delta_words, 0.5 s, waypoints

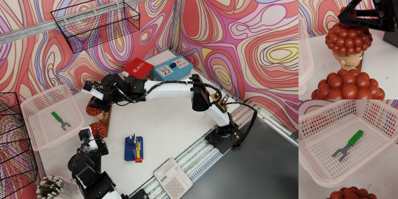R -271 579 399, -89 44 7, 7 0 100, 26. L -238 606 254, -23 23 95, 97 -1 23, 25. Camera 805, -1 81 58, 100 1 0

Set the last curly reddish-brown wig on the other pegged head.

R left 1 down 5 away 1 tipaway 1 close 26 L down 1 tipaway 0 close 25
